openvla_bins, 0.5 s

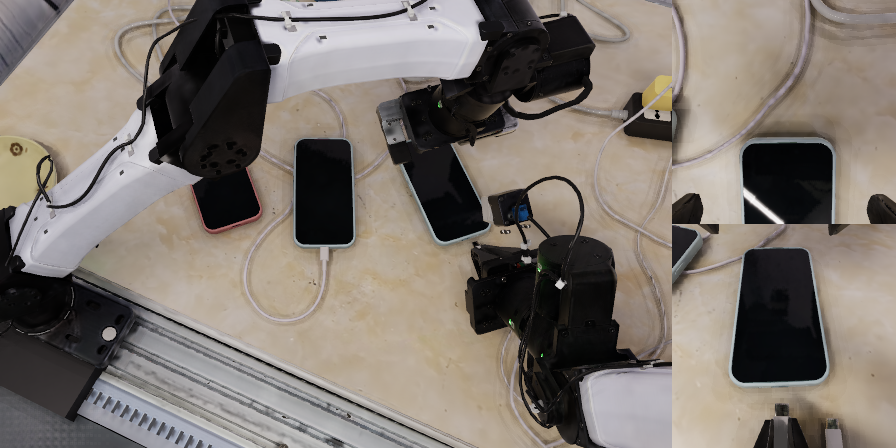R 168 37 731, -24 -43 87, 96 -26 13, 9. L 116 -108 773, -12 15 98, 95 -28 16, 93. Camera 702, 0 -45 -89

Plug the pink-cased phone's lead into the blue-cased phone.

127 131 135 128 128 128 0 130 142 149 128 127 127 255
